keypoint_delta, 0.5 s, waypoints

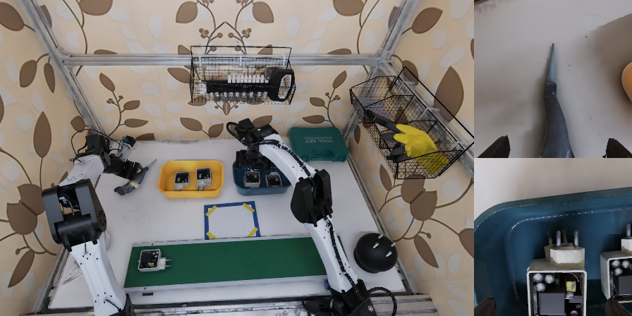R 73 766 613, -1 96 27, 100 2 -4, 83. L -397 777 613, 25 79 55, 92 -1 -40, 75. Camera 867, 1 76 65, 100 -2 0

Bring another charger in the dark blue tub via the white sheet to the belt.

R501546501500509471509503475 L500500500504500498496500502
